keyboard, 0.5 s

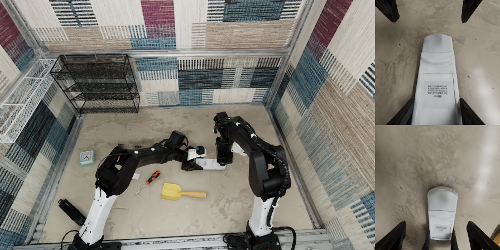R 153 815 473, -2 100 3, -4 3 -100, 77. L 54 874 470, 82 57 -3, -5 2 -100, 54. Camera 891, -1 78 63, 100 1 0

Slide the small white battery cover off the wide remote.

R> x1 L> x40
